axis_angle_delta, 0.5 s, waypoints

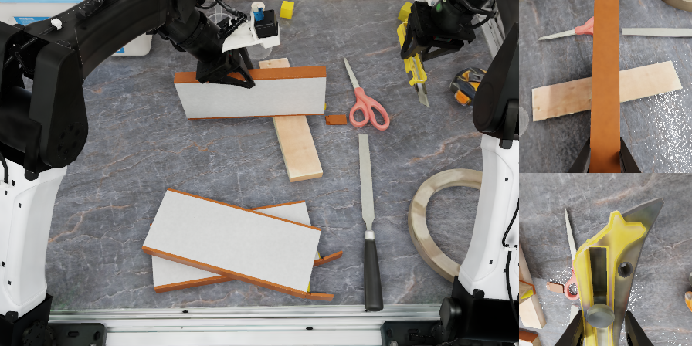R 484 -307 113, 10 23 -97, 8 -97 -23, 36. L 425 -5 115, -1 -64 -77, -100 3 -1, 22. Camera -119 -8 727, 50 -2 -87, -1 -100 2

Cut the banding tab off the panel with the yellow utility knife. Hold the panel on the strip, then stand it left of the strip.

right position: -0.4 -3.0 -8.6; rotation: -0.88 0.39 -0.26 15.3; gripper: 0.0
left position: -0.8 1.0 -2.8; rotation: 0.77 0.62 0.13 5.3; gripper: 0.0
